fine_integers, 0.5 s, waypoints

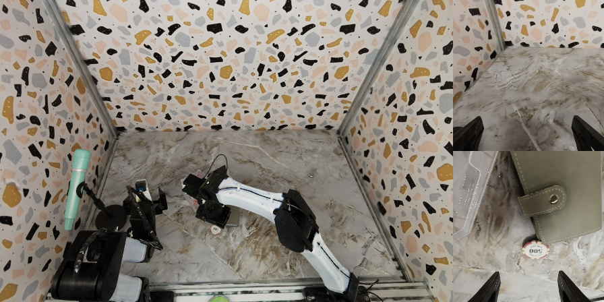R 246 83 62, 0 2 -100, -41 -91 -2, 60. L 338 332 114, 94 25 -25, 24 -97 -6, 92. Camera -129 60 893, 65 -3 -76, -3 -100 2
24570,8311,6154,-30544,6580,-14,6044,33793,33184,11397,-23332,-2306,-17866,9180

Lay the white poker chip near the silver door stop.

24138,8031,4462,-30889,6793,53,6152,33796,33183,11414,-23327,-2306,-17875,9180
